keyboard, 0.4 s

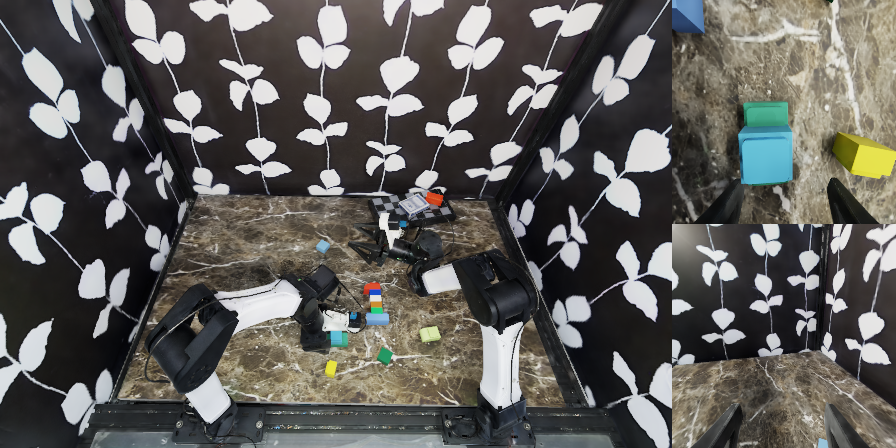R 62 685 527, -95 -16 26, 26 2 97, 59. L -17 854 316, 29 95 -10, -1 -10 -99, 60. Camera 898, 1 77 64, 100 -1 0

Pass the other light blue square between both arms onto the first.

L> a69 r27 w87 i3 q20
